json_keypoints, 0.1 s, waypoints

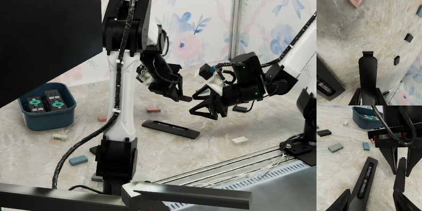R 205 -34 104, 68 62 -38, 73 -60 32, 60. L 301 -29 95, 8 -58 -81, 34 -75 57, 16. Camera -829 658 639, 80 -44 -40, -48 -88 1
{"right": {"points": [122.9, -108.7, 149.1, 175.4, -9.4, 90.8, 234.1, -58.0, 116.2]}, "left": {"points": [291.6, 40.5, 191.9, 307.4, -42.9, 105.2, 295.0, -15.8, 84.4]}}

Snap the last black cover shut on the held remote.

{"right": {"points": [116.3, -92.3, 142.3, 173.2, -3.9, 71.6, 222.2, -68.1, 77.2]}, "left": {"points": [290.1, 0.1, 189.8, 297.7, -39.1, 75.7, 282.4, -13.5, 69.9]}}
